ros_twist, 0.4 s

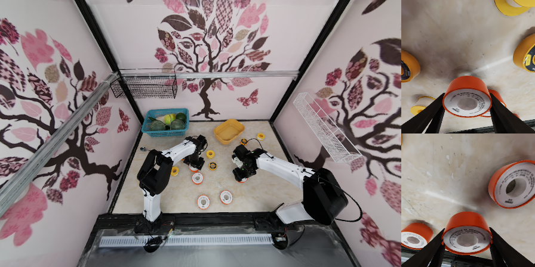R 223 -179 55, 1 1 -100, 37 -93 -1, 68. L 298 107 43, -3 2 -100, -44 -90 -1, 68. Camera -57 63 797, 64 0 -77, -1 -100 -1

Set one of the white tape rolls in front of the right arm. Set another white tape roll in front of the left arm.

right_twist: {linear: {x: 0.040, y: -0.202, z: -0.016}, angular: {x: 0.00, y: 0.00, z: -0.61}}
right_gripper: {position: 0.062}
left_twist: {linear: {x: -0.084, y: 0.248, z: 0.012}, angular: {x: 0.00, y: -0.02, z: 0.43}}
left_gripper: {position: 0.062}
